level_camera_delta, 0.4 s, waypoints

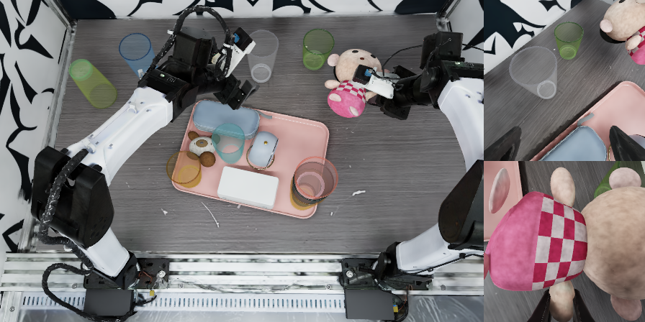R 289 737 396, -35 87 36, 32 -24 91, 18. L -25 692 436, 59 64 49, 63 1 -78, 89. Camera 873, -3 95 31, 100 3 0

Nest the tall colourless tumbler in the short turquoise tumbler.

R431483427502462505494 L505504556513490486501
